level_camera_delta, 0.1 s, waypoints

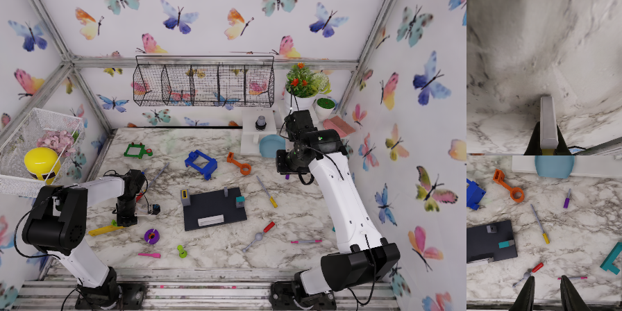R 177 584 434, -1 91 42, 100 1 1, 26. L -399 857 366, -28 95 -11, 30 -2 -95, 10. Camera 881, 1 77 63, 100 -1 0

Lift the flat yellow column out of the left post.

R500500500500500501499 L500496500500500500490
